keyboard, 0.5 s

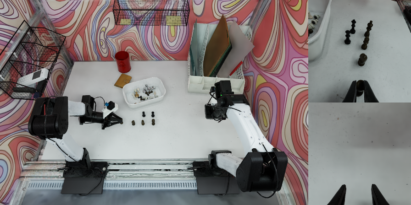R 270 742 424, 0 94 33, 100 0 0, 37. L -193 826 439, 88 46 10, 21 -19 -96, 13. Camera 879, -1 83 56, 100 1 0

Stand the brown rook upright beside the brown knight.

L> a1 f27 s7 i2 l3 x13
